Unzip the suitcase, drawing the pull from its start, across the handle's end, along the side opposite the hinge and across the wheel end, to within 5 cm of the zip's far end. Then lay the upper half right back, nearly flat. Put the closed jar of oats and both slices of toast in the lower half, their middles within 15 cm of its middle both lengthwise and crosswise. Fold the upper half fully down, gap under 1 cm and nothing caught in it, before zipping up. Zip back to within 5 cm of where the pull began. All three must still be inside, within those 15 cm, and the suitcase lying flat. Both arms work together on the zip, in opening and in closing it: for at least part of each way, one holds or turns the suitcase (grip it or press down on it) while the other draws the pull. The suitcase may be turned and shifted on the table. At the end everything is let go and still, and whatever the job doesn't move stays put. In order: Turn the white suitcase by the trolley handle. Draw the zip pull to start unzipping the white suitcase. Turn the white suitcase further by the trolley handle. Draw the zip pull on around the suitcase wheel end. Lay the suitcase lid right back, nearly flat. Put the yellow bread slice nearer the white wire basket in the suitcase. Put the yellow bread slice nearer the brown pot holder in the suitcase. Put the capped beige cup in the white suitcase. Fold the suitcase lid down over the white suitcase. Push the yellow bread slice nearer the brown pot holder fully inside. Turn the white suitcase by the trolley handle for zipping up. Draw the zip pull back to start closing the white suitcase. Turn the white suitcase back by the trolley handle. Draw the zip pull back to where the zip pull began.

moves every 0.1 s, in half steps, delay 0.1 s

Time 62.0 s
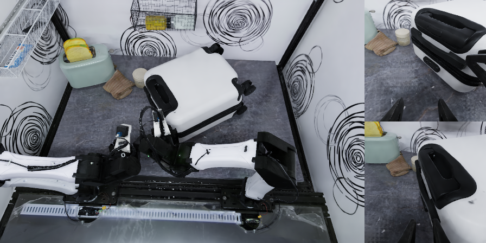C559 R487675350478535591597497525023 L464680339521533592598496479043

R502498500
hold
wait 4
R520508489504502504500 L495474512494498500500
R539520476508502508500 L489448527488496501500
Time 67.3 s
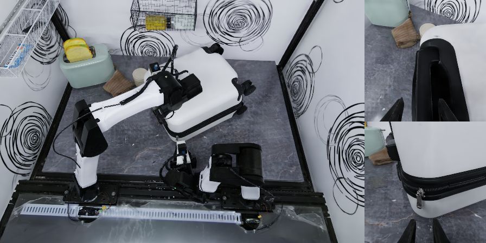C559 R506705341484519597599498517023 L483667378463565567589504545043

R477490519 L497524518504504494500
R479490519 L497520516504504494500
R483494513 L499506512506504494500
R484494511 L498498508506504492500
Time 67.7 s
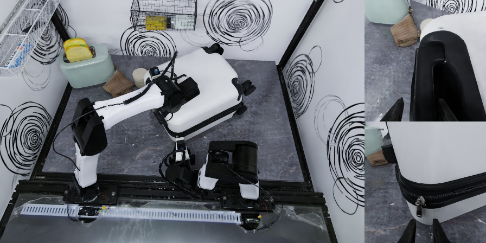C559 R505705344484519597599498517023 L482674381462565566589506545043

R486494511 L498496506506504492500
R487492513 L494498506504502494500
R487494515 L494500508504502494500
R487494513 L494502508504502496500
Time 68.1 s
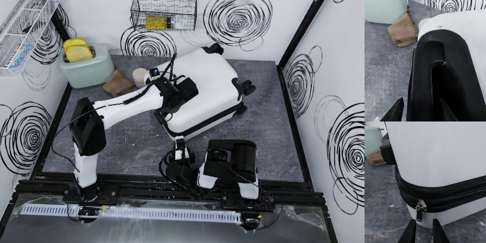C559 R504705346483519597598498517023 L482675382463564567589505545043

R486494511 L494500504
R488494507 L496498500
R488492505 L498496498
R488494505 L498496498
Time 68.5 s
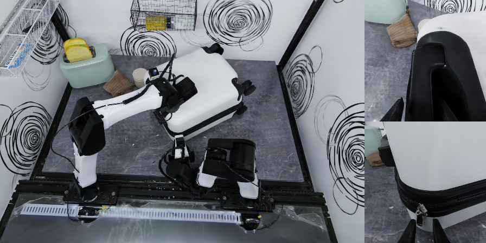C559 R504705347483519597598498518023 L481676383464564568589503545043

R490494504 L496496496
R490494504500500502495 L496496496500502498495
R492494502500500502495 L498496498500502498495
R496498500500500500492 L498496498500502498492
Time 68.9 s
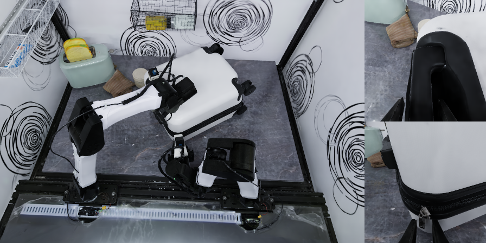C559 R503705347483518597598499518020 L481676383464564568590503544041

R496498500500500500492 L498496498500502498492
R496498500500500500493 L498498498500500498492
R496498500500498500495 L502498500500500498492
R498500500500498500495 L502498500500500500492
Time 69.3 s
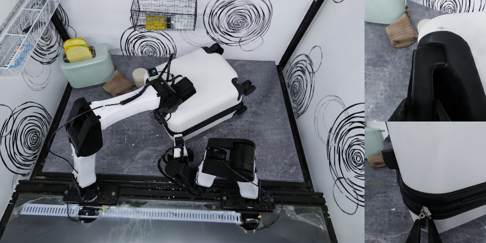C559 R503704347483518597598499518010 L481676383465564568590502544031

R498500500500500500495 L500498498500500500492
R500500500500500500495 L500498498500500500495
R500500500500500500495 L500498498500500500495
R500500500500500500495 L500498498500500500506
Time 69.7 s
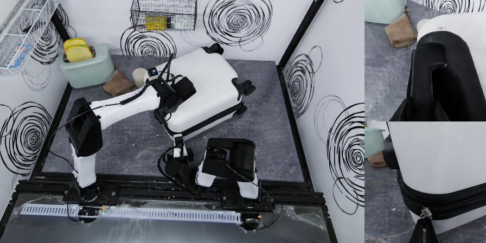C559 R502704347483518597598499518005 L481676383466564568590502544030

R500500500500500500506
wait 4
R502500498498494500500
R504500496496488500500
R508502494492482500500
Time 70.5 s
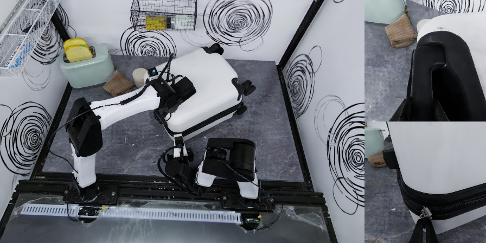C559 R503704347482519597598499518005 L481676383466564568590502544030

R512500491490478498500
R518504491488474497500
R520508491488470493500
R536510500488478491500
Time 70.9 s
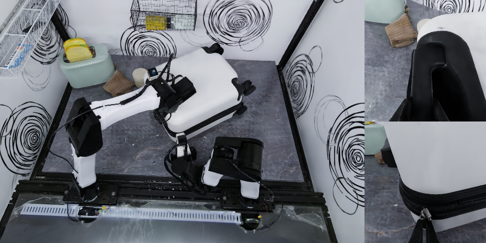C559 R504704347473523594596501527006 L481676383465564568590502544030

R553512510489488488500 L500498500
R563508519489498488500
R573506529491508488500
R572502533492510492500
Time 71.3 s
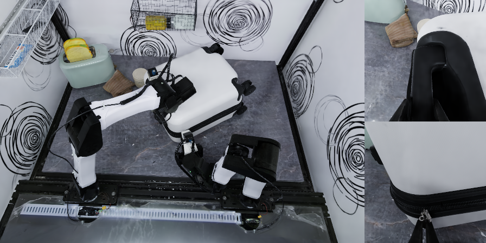C559 R509704348465528589593501536006 L481676383465564568590502544030

R568498535494510494500
R570496535496510498500
R574494537496510500500
R580494538498514500500
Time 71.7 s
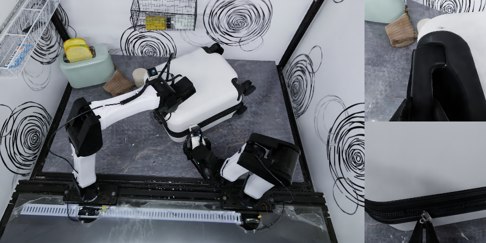C559 R518704353467532589594500535006 L481676383466565568590501544029

R586494540500516500500
R582492540500518500500
R580492538500516502500
R576490536500514504500
